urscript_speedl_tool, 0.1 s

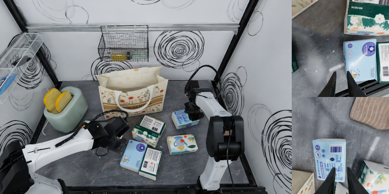R 261 773 507, 16 97 18, 29 13 -95, 23. L -119 764 336, 17 95 27, 93 -6 -36, 25. Camera 879, 0 77 64, 100 -1 0

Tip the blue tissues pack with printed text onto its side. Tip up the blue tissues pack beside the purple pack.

speedl(in_tool([0.000, 0.000, 0.000, 0.00, 0.00, 0.00]), a=5) # right
rq_move(194) # right
speedl(in_tool([-0.017, -0.002, 0.025, -0.04, -0.04, -0.12]), a=5) # left
rq_move(191) # left
